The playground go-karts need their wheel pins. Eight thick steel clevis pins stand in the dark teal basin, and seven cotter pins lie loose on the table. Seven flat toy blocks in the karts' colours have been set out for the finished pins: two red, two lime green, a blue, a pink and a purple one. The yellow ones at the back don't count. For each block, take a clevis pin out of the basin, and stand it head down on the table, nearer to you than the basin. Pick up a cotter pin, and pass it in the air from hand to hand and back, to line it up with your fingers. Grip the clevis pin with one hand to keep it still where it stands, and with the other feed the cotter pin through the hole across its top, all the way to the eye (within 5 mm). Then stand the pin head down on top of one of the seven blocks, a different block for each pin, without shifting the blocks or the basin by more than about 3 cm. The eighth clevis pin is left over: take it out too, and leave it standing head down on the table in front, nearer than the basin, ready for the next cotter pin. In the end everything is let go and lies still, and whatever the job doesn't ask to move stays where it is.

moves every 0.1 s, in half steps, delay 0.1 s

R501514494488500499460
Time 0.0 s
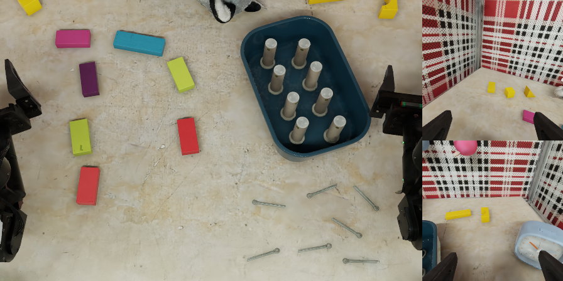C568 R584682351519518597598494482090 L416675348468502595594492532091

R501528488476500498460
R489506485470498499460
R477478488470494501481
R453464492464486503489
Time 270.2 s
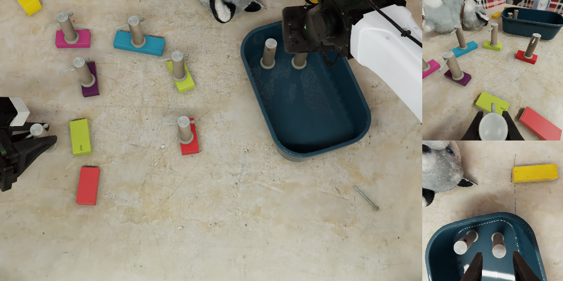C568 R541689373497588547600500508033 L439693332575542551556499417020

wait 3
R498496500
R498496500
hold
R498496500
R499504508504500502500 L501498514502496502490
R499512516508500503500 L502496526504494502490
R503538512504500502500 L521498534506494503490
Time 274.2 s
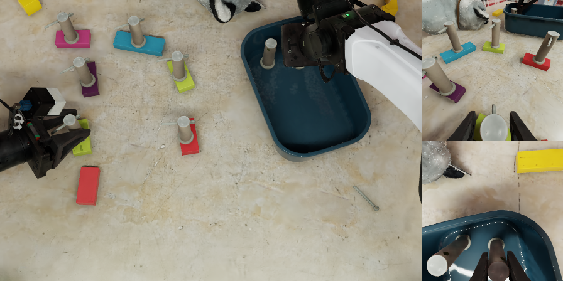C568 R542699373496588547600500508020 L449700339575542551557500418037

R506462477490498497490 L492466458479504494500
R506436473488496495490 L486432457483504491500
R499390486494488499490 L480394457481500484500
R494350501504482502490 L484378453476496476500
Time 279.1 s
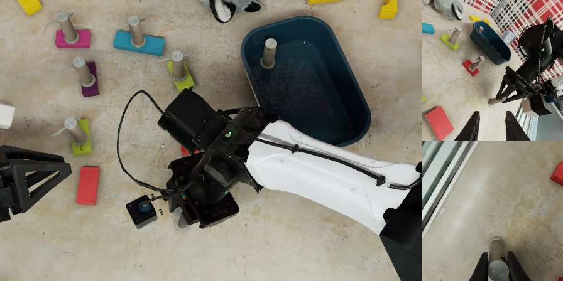C568 R490700300458588478453500588026 L453672311587533537549435441022

R500496504
R501494506
R500496504
R506486501500500498500
R510476497498500494500
R508454501500502496500
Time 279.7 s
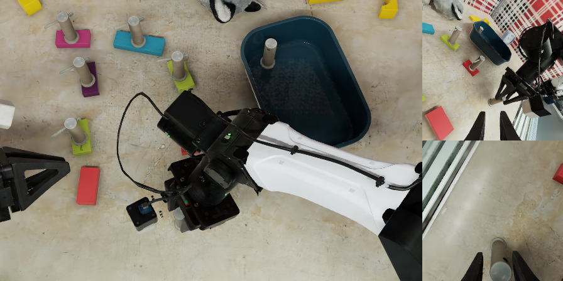C568 R490701299459588477453501588031 L453672311587533537549435441015

R501434510504504500500
R520430518506514501500
R542438527508524499500
R585466527503542492500
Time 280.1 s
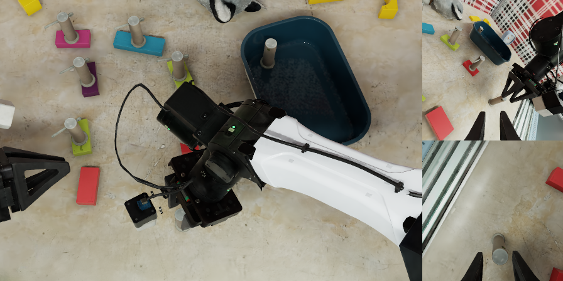C568 R491693299458588478454500589031 L453672311587533537549435441015

R619496528500558482500
R637518525496572476500
R633520527498578476500
R627518529500582478500
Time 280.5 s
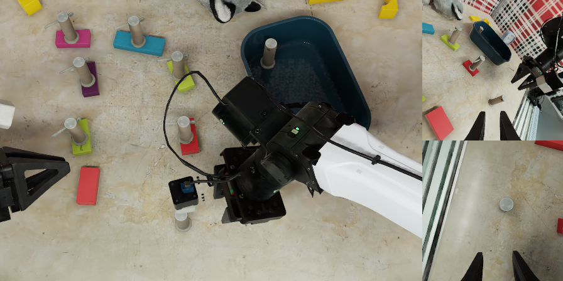C568 R509691301460591488479504598031 L453672311587533537549435441015

R623516532502584480500
R619516534502586482500
R619516534502586482500
R619516536504582482500
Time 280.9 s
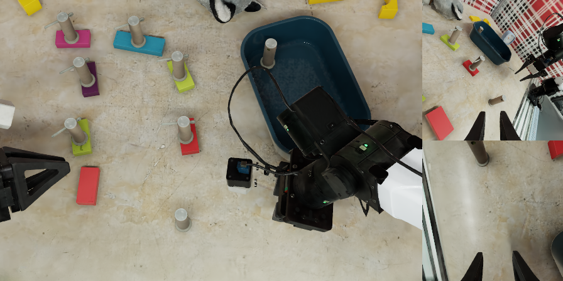C568 R529693302467594501520506598031 L453672311587533537549435441015

R622516538505580484500
R624522538505574486500
R627530535505568486500
R615538528505554488500
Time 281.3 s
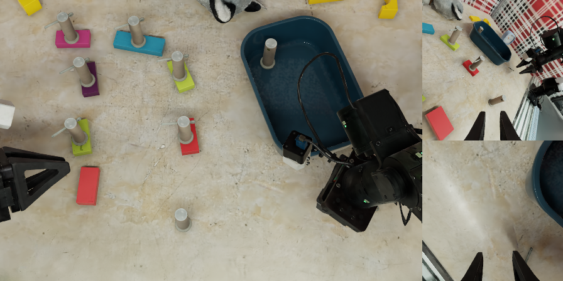C568 R548696306476596512557504582031 L453672311587533537549435441015

R602544524503542488500
R574536520503526492500
R556526517503516494500
R532516517505504494500
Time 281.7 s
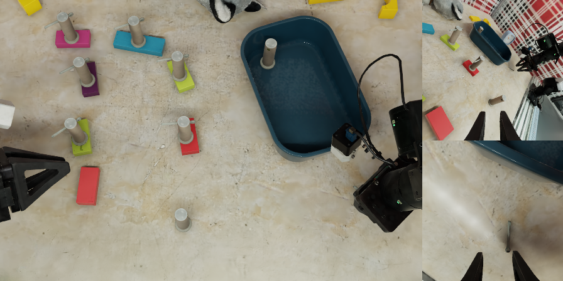C568 R563702307483597515575503566031 L453672311587533537549435441015

R517510515503500494500
R509508511503498494500
R509508511
R511506509
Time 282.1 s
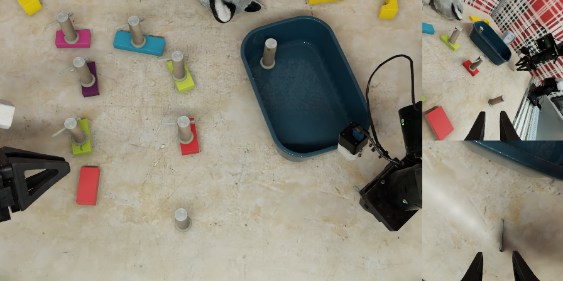C568 R565703308483597517575502566031 L453672311587533537549435441015

R511506509
R509506507
R506504505
R504502502
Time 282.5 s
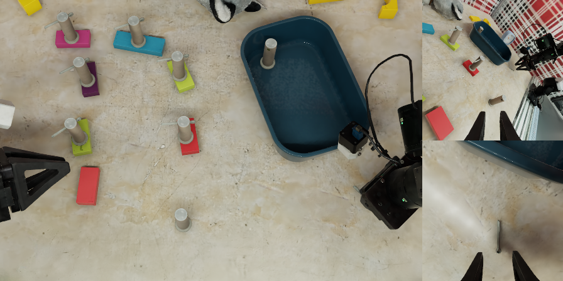C568 R565703309485597517575500566031 L453672311587533537549435441015

hold
hold
hold
hold
R499504508504502502489
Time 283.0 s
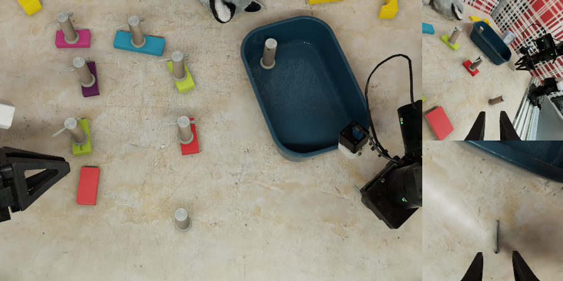C568 R566704309486597517575499566031 L453672311587533537549435441015

R497510516506500501489
R499526510504500502493
R500538504500500502500
R500538500
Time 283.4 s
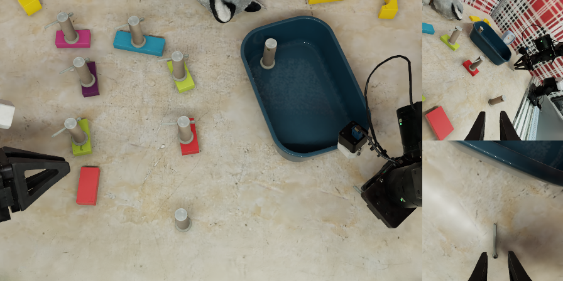C568 R566706310486597519575498566021 L453672311587533537549435441015

R498528502
R495516506502500502500
R495510506
R494506504
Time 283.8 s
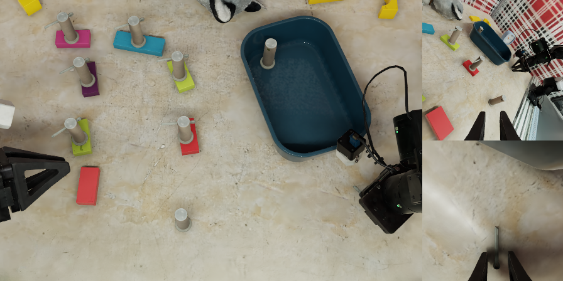C568 R567711309486597517576499566021 L453672311587533537549435441015

R496504502
R496502500
R496502500
R496502498
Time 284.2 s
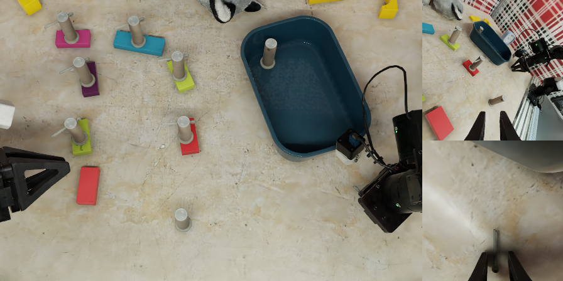C568 R567711309486597518576499566021 L453672311587533537549435441015

R496502500
R496502500
R496502498
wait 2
R498502500498500502479
R498502498498500502479
R500502498498500500492
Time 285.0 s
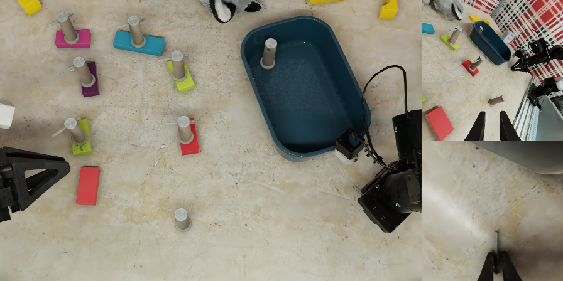C568 R566712309485597518575499566006 L453672311587533537549435441015

R500500498
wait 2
R503492486494498499498
R504482472488496497498
R504450478494488497498
R503418488502480496498
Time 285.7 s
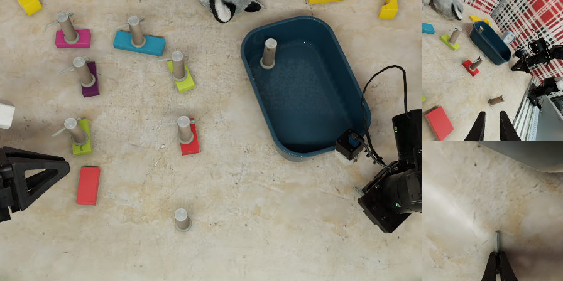C568 R566711308485598516575501566003 L453672311587533537549435441015

R487386513524464496498
R472370528538452495498
R442388523544436494498
R417410517547426492498
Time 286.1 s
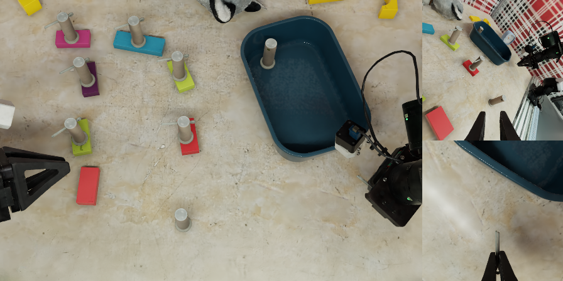C568 R563696311483595524564492577003 L453672311587533537549435441015

R403436510547420492498
R401446514553420491498
R400446522560422495498 L503500512498494500500
R398448525564422497498 L508500523496488500500
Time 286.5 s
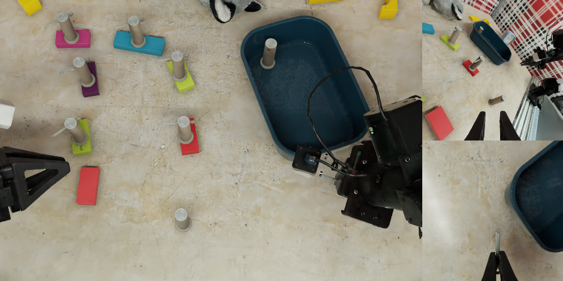C568 R547688310472590533527474593003 L453672311587533537549435442015

R398448525566424498498 L532504517498482502500
R396446527568424502498 L554514503498478504500
R392442527569428504498 L585514487502478502500
R388440527569432506498 L603506487508476495500
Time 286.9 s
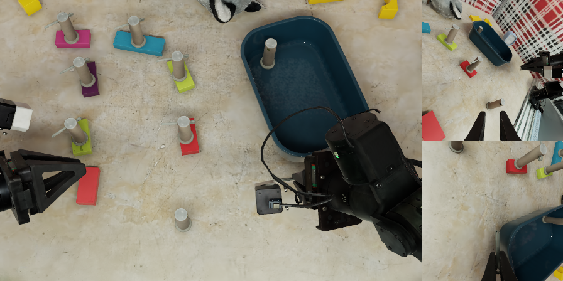C568 R532685311458581541489451586003 L460673310586534539551436442015

R383446522563438507498 L621500478509482489500
R383450518557444507498 L628494475507486483500
R392456507545456508498 L612496495503486486500
R402456500537466509498 L593506512499484490500
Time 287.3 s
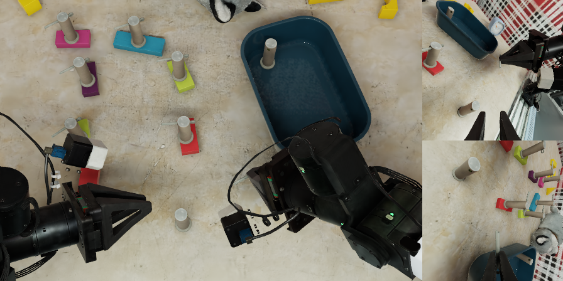C568 R515683311444572542464433565003 L483676297590533530544438436015

R421452497529478512498 L555508537499478494500
R438448497525488512498 L534498543503480494500
R460446507521496514498 L515478539509482491500
R475448514517500513498 L509464531513486489500
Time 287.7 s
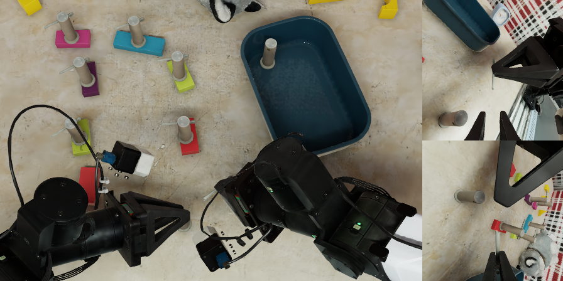C568 R505683307438569539455429554003 L493683298587539530549435442015

R484452521515502511498 L506464524513490489500
R486456519513502511498 L505468518511492491500
R486456519513502511498 L505472514509492491500
R485456517513502511498 L505474514507494491500
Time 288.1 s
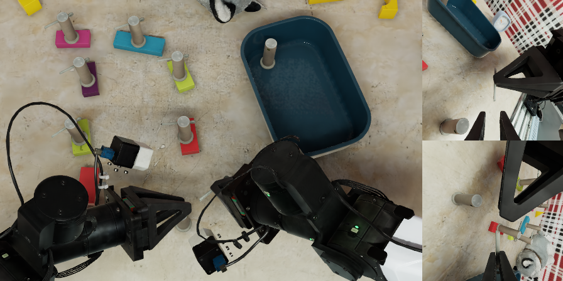C568 R504683307438567540456428553003 L493682300587537534550435442015

R487460515511502509498 L503478512507494493500
R493470511509502507498 L503482508506496496500
R496482504504500504498 L500490504
R500492500 L500494500
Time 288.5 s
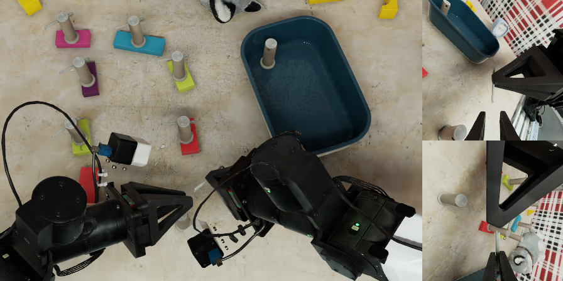C568 R502678309436563543459424550003 L494679301587533537549435442015

R500496498
hold
hold
L500504498
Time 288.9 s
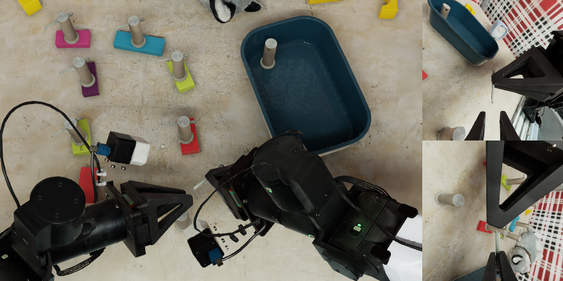C568 R502677310435563544459423549003 L494679301587532537549436441015

L500504498
L500504498
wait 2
L500504500
L504498506500500500500
L511494511502500498500
L522496520
L532498525500500500500
L530498524
L524494520
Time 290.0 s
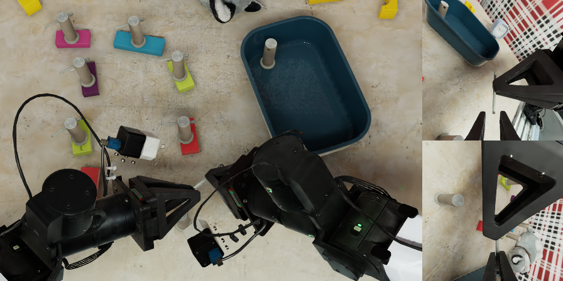C568 R502677310435562544459423549003 L497679303587534536549435442015

L511494513
L505496508
L502496504
L502496504
